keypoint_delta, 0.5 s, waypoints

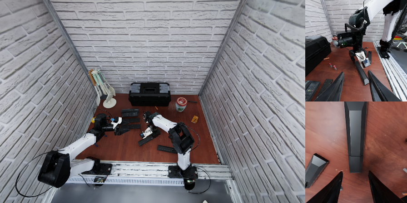R 2 877 372, -3 100 -3, -50 1 87, 59. L -183 724 361, 98 18 13, 14 -1 -99, 55. Camera 932, 0 77 64, 100 1 0

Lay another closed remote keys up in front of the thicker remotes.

R479518490502499495498500502 L500500500501500496499500505
